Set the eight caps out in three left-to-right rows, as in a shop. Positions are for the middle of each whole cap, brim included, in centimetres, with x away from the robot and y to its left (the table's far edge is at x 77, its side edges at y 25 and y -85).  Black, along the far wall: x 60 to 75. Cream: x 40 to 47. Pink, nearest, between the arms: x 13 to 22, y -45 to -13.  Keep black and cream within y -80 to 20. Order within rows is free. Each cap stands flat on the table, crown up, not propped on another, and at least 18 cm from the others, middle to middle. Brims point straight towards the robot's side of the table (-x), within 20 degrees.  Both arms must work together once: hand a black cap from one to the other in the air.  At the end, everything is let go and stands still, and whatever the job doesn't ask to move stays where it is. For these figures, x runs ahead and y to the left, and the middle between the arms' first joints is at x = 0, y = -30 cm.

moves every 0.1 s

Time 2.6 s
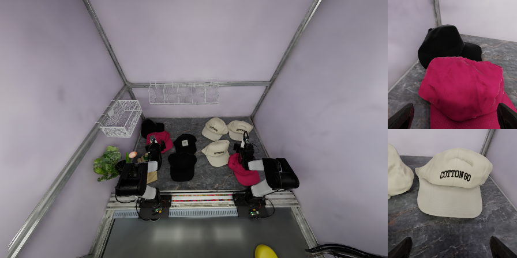C550 R601699380520537591598489483091 L423693376463533587592503538092

R500496511497497500500
R500492521495495500500
R500485534492492500500
R499482541491490501500
R498490535488489501500
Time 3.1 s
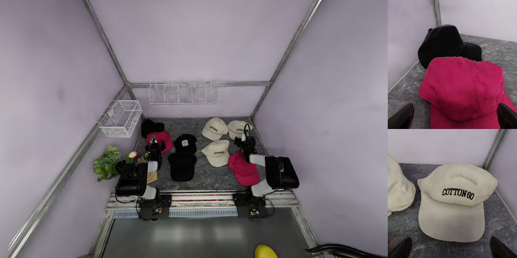C550 R601691392515540591599488489091 L423693376463533587592503538092

R497498532485488501500
R496502530482487501500
R497501529483487501500
R497497530484486501500
R497497529483486501500
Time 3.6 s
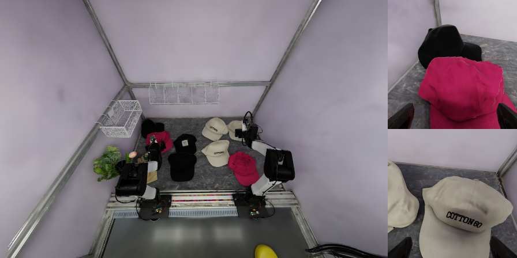C550 R602685407502553585599489504091 L423693376463533587592503538092

R496500522485488501500
R496500521484487502500
R496501522483486502500
R498501527482485502500
R499503525482484503500
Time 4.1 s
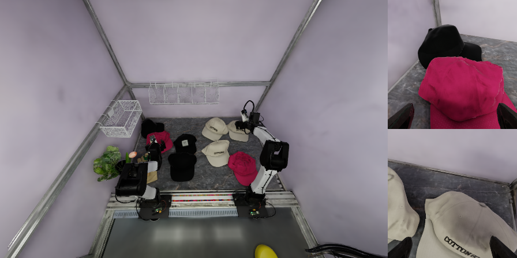C550 R602680422490564577598491520091 L423693376463533587592503538092

R497514517481484503500
R497522509482485504500
R496527503483487504500
R495523497487491503500
R495519495491494503500
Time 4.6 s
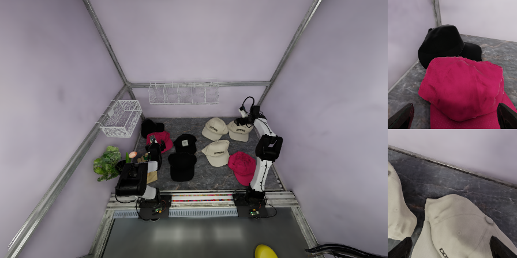C550 R602684428480574564594497534091 L423693376463533587592503538092

R496516494494495502500
R497513499496496502500
R499515501497497502500
R500515502497497502500
R500513502498497502500
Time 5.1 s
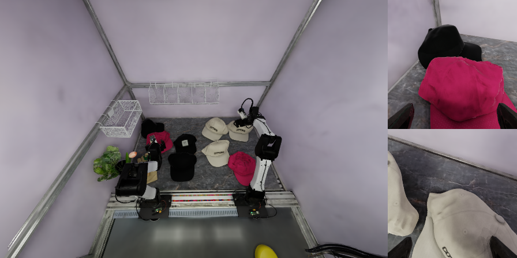C550 R601688427477577560593499537091 L423693376463533587592503538092

R500512503498498502500
R500508502
R500505502
R500503502
R500502502
R500502502
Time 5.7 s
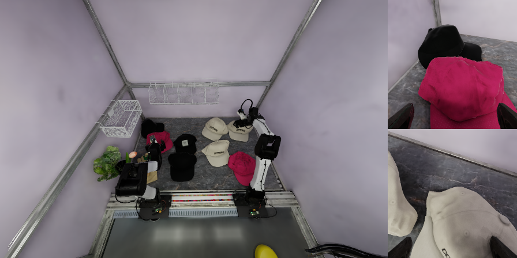C550 R601690428477577559593500537091 L423693376463533587592503538092

R500502502
R500503501
R500503500
R500502499
hold
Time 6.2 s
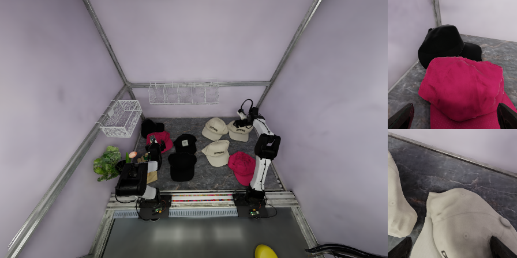C550 R601691428475577559592501538091 L423693376463533587592503538092

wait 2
R503512500
R505524500500499500500
R504534497
R503542493
R502543490
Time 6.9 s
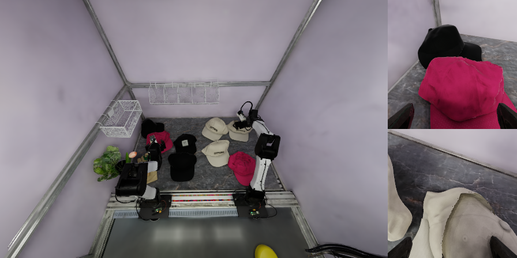C550 R602696429473575561591500541091 L423693376463533587592503538092

R502532490497501500500
R502529489496501500500
R502528488495502500500
R501531486494502500500
R501532483492502500500
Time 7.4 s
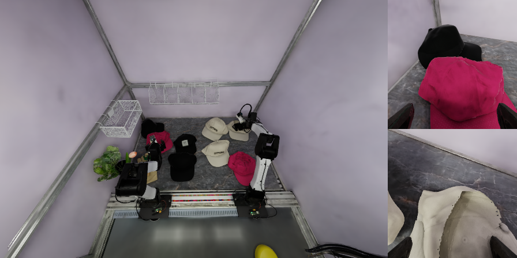C550 R602700430473572564591497542091 L423693376463533587592503538092

R501532482492502501500
R500532482491503501500
R500534480490503501500
R500533480490503501500
R500532479489503501500
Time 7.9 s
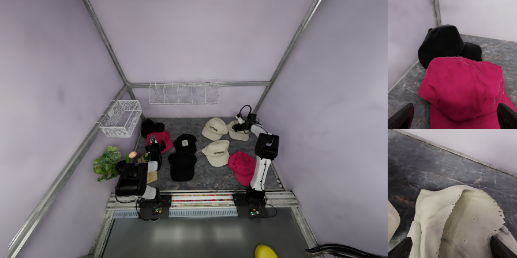C550 R602703430473571565591495542091 L423693376463533587592503538092

R500530479489503501500
R500529479488503502500
R500529479488503502500
R500529479488503502500
R500529479488503502500
R500529479488503502500
R500529479488503502500
R498534477488503502484
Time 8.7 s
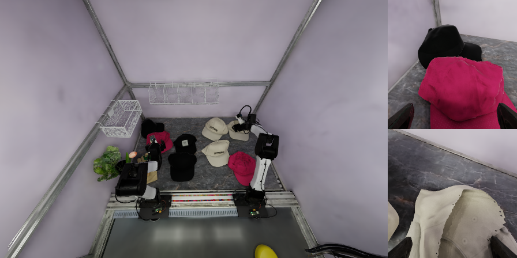C550 R602703430474570566591495542088 L423693376463533587592503538092

R496539476488503502484
R492540473487503502465
R488537471486503502472
R488535470485503502463
R490534470485504502477
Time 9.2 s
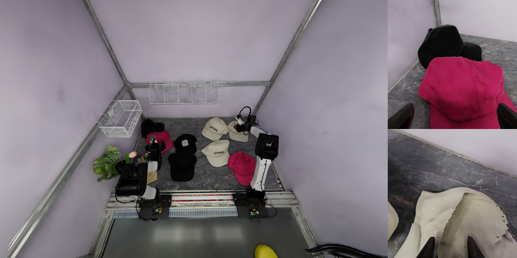C550 R601704430472568568590494543033 L423693376463533587592503538092

R493534471485504501461
R498531474485505501473
R498531474485504500483
R499532474486503498484
R499531475486502498484
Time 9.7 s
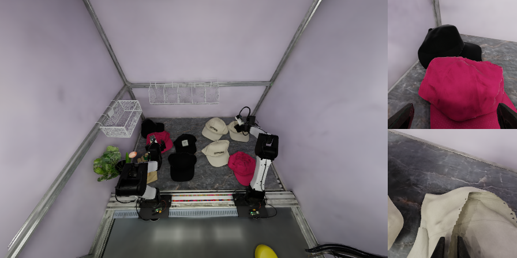C550 R600705429472568567592499540017 L423693376463533587592503538092

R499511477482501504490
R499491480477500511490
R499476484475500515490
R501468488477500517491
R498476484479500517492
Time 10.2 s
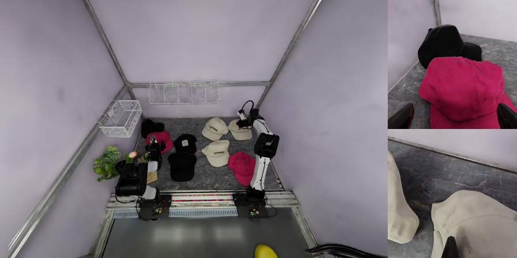C550 R601693431463574556590515540000 L423693376463533587592503538092

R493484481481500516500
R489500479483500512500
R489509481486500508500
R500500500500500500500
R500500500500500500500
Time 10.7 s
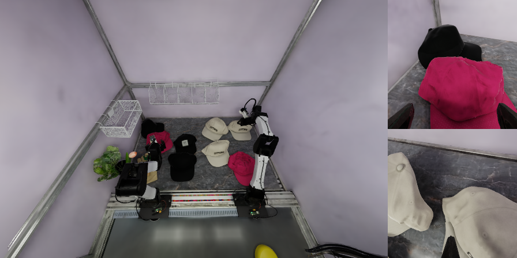C550 R601690428456576548588527538000 L423693376463533587592503538092

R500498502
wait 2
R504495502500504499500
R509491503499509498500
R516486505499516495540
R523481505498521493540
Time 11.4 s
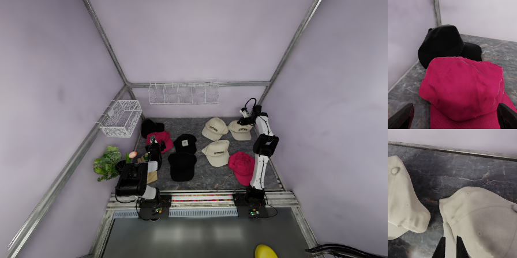C550 R603690428460578549591527531027 L423693376463533587592503538092

R526476505499525492540
R527468505500527491540
R527464503502528491540
R527459503503528490520
R528459501504529490500
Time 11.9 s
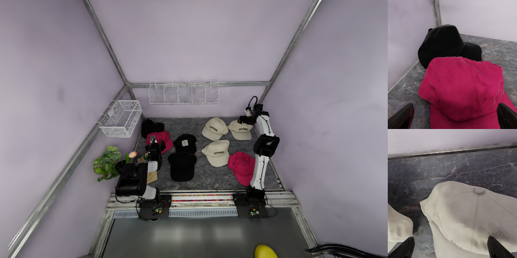C550 R612688429482583552598520502086 L423693376463533587592503538092

R528463500504529490500
R525467499504529490500
R523469499505529490500
R522472499505528490500
R522474498506529490500
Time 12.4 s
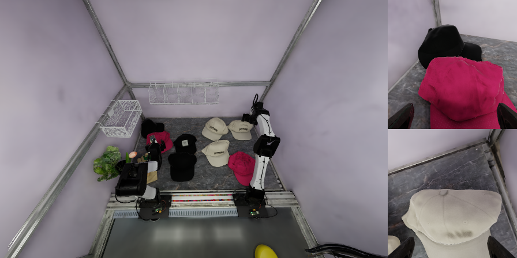C550 R621685429506585553595511472086 L423693376463533587592503538092

R522478496506529490500
R522480495506529490500
R521481494506529490500
R521482494507529489500
R520489493507529489500
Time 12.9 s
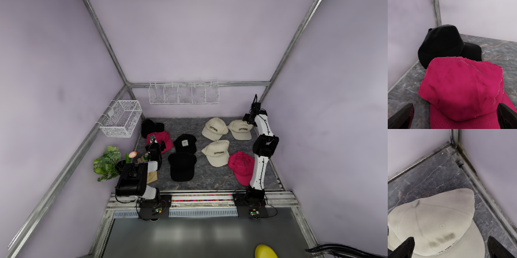C550 R628686427529583547583502444086 L423693376463533587592503538092

R518494493507527490500
R514492494507523491500
R511490497507517492500
R508491499507512493500
R505494499505509494500
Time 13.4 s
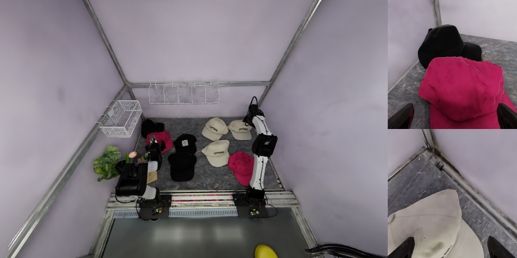C550 R632690425542581541570499429086 L423693376463533587592503538092

R503494499505507495500
R503491501506506495500
R502493500505505495500
R501492499504505495500
R501490497503504495500
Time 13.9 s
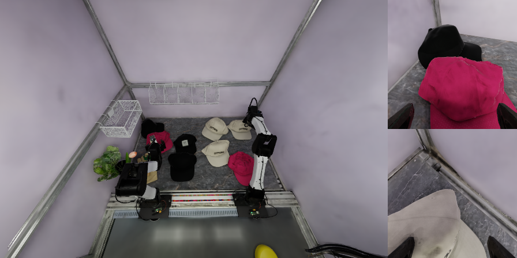C550 R633693426545579541568500427086 L423693376463533587592503538092

R500489496502504495500
R500490496502503496500
R500490495501503496500
R500490495501503496500
R500489495501503496500
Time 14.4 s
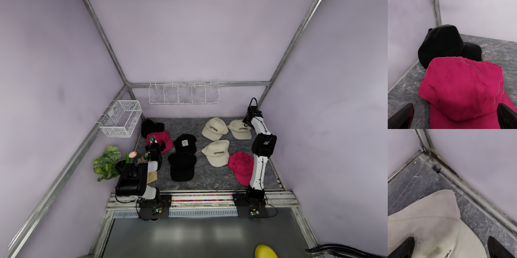C550 R633692426546578542567500426086 L423693376463533587592503538092

R500490495501503496500
R500492496500502497500
R500493498
R500494499
R500494500
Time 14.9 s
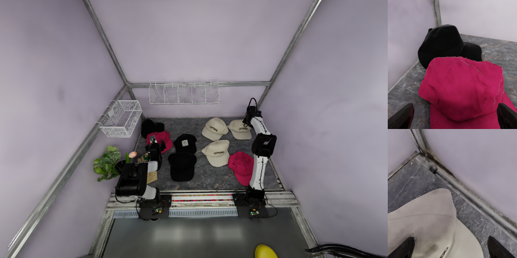C550 R633691424549577540565497424086 L423693376463533587592503538092

R500494501
R500495501
R500497501
R499498501
R500499501
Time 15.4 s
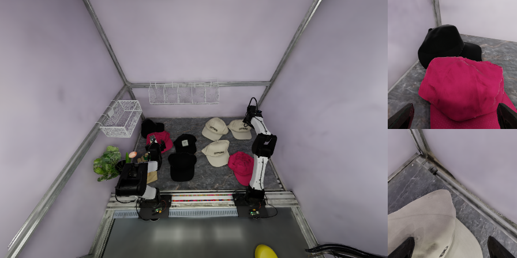C550 R633690424550577540565498424086 L423693376463533587592503538092

R500499501
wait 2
R501495504
R502491507501501501500
R503489511
R504496513500502501500
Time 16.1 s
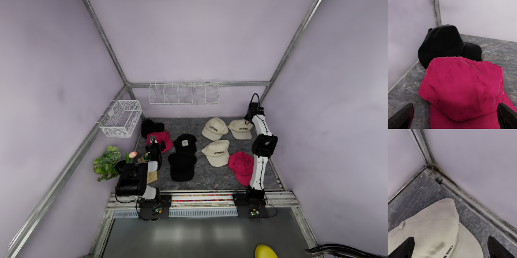C550 R633680427550573546565503424086 L423693376463533587592503538092

R503521507495502501500
R502541500490501502500
R502548496489501502500
R502543498491501501500
R503540499493501501500
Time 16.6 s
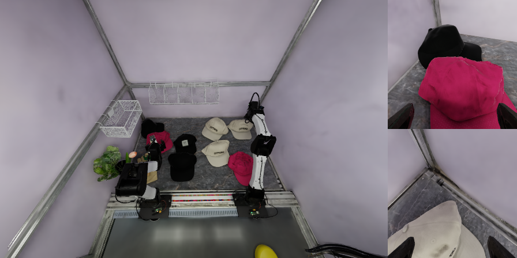C550 R633681428550574544564502423086 L423693376463533587592503538092

R503536500494501501500
R503533501495500500500
R503527503496500500500
R503525503497500500500
R503521503
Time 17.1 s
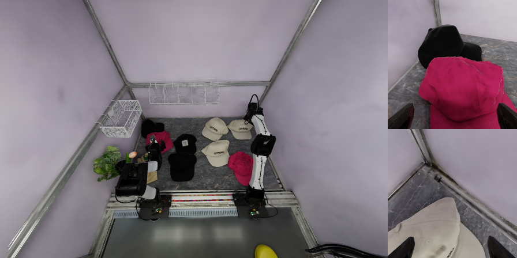C550 R633685427550576542564501423086 L423693376463533587592503538092

R503521503
R503519502497500500500
R502517502497500500500
R502513500
R501505500
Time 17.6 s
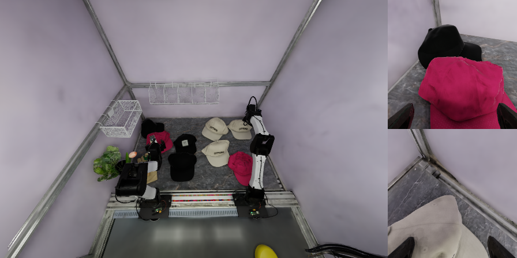C550 R633691428550577540564499423086 L423693376463533587592503538092

R501497500
R500496500
R500496500
R500496500
R501496500
R500496500
R500496500
R500496500
R501496500
R500496500
R500496500
R500497500
R500497500
R500497500
R500497500
R501510500
R501523500
R500534496
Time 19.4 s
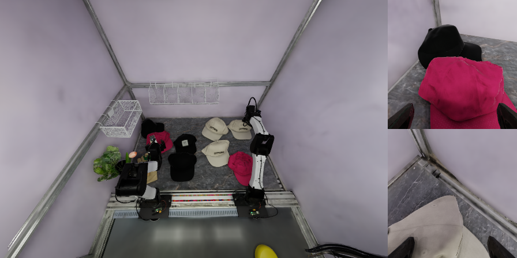C550 R633694428550576541564499423086 L423693376463533587592503538092

R498534493
R498533491
R498528491
R498530490495501501500
R497532488494501501500
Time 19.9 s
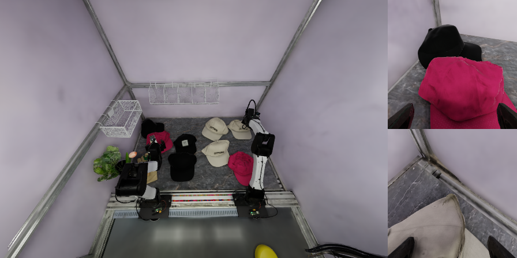C550 R634698429551573545564503423086 L423693376463533587592503538092

R497535486493500502500
R497537484492500502500
R496536483492500502500
R495536483491500502500
R496537482491500503500
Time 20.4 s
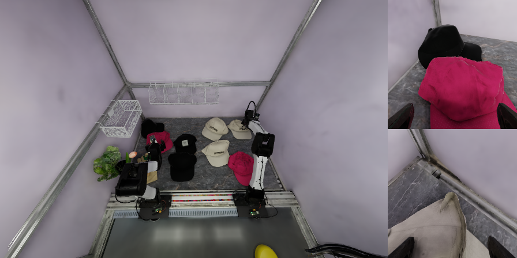C550 R634700429552571547564504423086 L423693376463533587592503538092

R496539481490500503500
R496538481489500503500
R495536481489500503500
R495535481489500503500
R496535481489500503500
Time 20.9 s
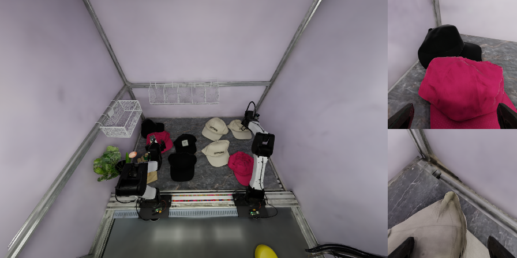C550 R634701429552571548564505423086 L423693376463533587592503538092

R496535480488500503500
R496535480488500503500
R495532481488500503500
R496529483489500503500
R496527483489499502500
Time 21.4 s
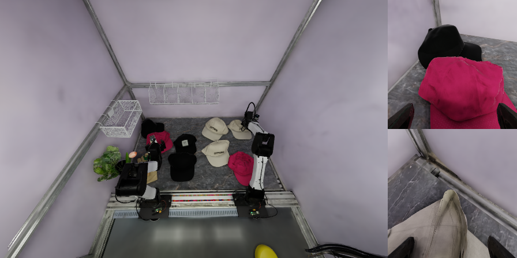C550 R634703429552571548563506423086 L423693376463533587592503538092

R496527483489499502500
R496525484489499502500
R497522486490499502500
R498526485490499502488
R498531483490499502488
